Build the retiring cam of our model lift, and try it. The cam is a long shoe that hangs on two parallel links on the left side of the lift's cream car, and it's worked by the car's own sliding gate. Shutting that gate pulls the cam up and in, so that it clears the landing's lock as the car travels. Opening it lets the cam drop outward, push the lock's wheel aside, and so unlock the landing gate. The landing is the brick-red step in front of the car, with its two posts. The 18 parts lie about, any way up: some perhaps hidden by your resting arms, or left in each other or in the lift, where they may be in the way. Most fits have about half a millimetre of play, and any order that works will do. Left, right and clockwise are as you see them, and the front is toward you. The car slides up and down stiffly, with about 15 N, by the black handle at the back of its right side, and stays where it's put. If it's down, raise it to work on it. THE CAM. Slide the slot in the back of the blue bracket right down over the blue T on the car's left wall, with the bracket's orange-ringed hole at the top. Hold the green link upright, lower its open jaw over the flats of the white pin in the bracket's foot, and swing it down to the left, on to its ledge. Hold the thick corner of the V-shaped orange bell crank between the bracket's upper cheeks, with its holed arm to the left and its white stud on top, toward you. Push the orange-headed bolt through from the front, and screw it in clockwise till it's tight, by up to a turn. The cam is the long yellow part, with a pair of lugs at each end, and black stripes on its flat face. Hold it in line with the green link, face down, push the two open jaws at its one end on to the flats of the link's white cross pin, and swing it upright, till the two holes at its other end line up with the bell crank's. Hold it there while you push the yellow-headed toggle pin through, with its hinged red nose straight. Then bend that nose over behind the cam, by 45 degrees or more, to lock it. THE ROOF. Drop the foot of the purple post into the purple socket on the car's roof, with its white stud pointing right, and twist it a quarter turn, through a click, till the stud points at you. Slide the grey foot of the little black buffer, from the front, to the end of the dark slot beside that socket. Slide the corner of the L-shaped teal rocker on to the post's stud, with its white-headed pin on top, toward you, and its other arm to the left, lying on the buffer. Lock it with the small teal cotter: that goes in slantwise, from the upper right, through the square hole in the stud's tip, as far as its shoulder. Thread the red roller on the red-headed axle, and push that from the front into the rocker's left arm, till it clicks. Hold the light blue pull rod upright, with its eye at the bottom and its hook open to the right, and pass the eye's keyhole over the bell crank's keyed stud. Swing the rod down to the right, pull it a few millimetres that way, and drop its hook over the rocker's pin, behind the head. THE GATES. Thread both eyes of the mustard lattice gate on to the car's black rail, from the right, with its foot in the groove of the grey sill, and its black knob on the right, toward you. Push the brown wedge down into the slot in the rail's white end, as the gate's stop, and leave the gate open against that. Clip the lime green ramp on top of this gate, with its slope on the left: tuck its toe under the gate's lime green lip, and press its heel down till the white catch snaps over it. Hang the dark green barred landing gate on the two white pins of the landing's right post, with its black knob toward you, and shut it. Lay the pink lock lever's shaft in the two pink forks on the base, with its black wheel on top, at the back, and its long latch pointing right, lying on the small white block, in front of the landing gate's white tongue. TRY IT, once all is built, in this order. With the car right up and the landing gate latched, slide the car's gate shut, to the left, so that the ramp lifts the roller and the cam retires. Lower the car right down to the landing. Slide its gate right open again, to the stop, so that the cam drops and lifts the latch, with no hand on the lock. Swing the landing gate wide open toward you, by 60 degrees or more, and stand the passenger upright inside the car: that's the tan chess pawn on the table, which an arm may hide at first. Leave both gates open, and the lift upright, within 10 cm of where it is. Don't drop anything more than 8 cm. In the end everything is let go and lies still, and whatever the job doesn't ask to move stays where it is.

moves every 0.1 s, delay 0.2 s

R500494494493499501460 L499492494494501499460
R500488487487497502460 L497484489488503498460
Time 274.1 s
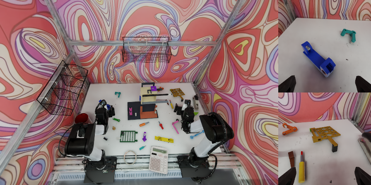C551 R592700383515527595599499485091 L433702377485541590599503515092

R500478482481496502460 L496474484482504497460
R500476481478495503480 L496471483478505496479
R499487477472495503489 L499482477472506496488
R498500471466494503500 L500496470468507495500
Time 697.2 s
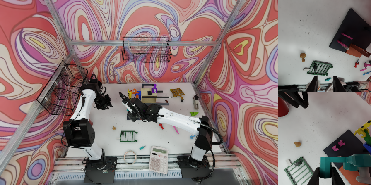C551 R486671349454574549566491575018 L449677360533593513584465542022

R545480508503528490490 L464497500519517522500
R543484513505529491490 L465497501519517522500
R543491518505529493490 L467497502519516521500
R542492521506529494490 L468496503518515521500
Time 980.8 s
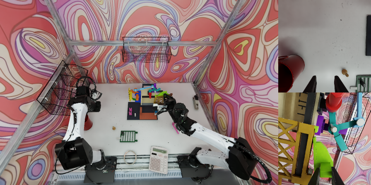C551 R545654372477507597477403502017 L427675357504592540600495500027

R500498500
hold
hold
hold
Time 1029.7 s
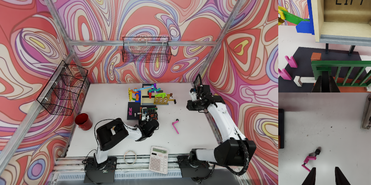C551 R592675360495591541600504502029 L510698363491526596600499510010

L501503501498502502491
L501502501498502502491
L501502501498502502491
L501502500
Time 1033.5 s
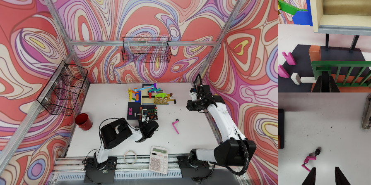C551 R592675360495591541600504502029 L510702363491525596600500509009

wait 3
L500501502500503500491
L499500505500506500491
L499501505500507501491
L500500507500509501491
L499500508500510501491
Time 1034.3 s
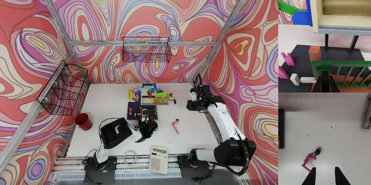C551 R592675360495591541600504502029 L510702363494524597600499506010

L500499508499509501491
L500500505499507501491
L500500503499504501491
L500500502
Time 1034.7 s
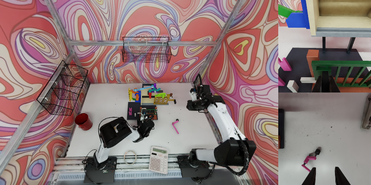C551 R592675360495591541600504502029 L510702365501524597600499499010

hold
hold
L500500501499502501524
L500500501499502501524
L500498501499501500519
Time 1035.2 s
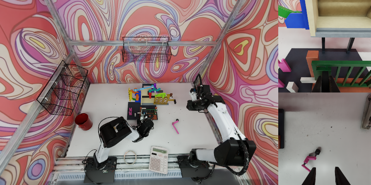C551 R592675360495591541600504502029 L510703365502525597600500498014

L504486504504499495500
L505481504506498493500
L504481504506497492500
L504482504505497493500
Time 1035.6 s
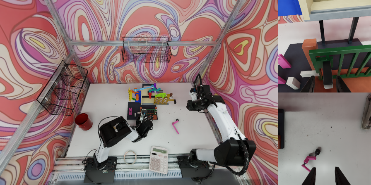C551 R592675360495591541600504502029 L509707365504530595600507494032

L502485504504497494500
L501487503504497495500
L500491501503498496500
L500494500501499498500
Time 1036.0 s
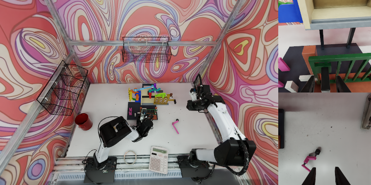C551 R592675360495591541600504502029 L510705366504527596600503495032

L500496500
L500498500
hold
L500503500
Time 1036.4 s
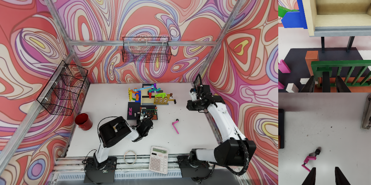C551 R592675360495591541600504502029 L510702366503525597600500497032

L499503499
L500503499
L500502499
hold
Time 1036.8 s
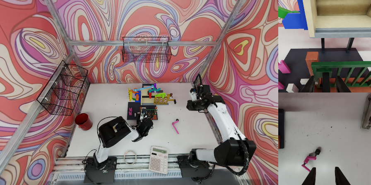C551 R592675360495591541600504502029 L510703366503526597600501497032

hold
hold
hold
L500498492
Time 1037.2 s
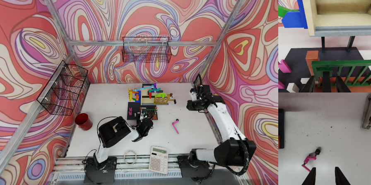C551 R592675360495591541600504502029 L510703366503526597600501497032

L500496486
L499496482
L496501485
L493505487499498502500
L491507489499498503500
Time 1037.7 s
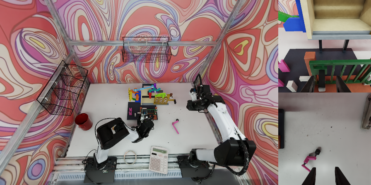C551 R592675360495591541600504502029 L512700362506525597600498495032

L492506487499498503500
L493504487
L493503488
L492504488
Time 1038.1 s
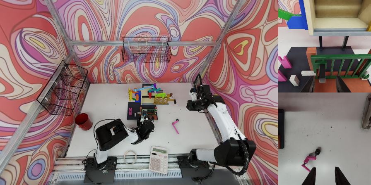C551 R592675360495591541600504502029 L511700360505525597600499495032

L492505490500498503500
L492506492500498503500
L492507495499498503500
L492507496499499503500
